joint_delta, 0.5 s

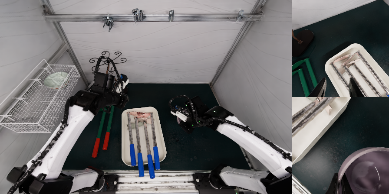R joints 31 74 64 -57 -3 -18, 248 -147 181, 31 24 -92, 74 -67 7, 7. L joints -19 78 86 -55 7 7, 336 165 315, 61 -34 -72, -49 -87 0, 38. Camera -58 61 794, 64 -1 -77, -2 -100 0

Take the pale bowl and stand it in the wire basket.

R581662663437336116493 L392656522549660663501
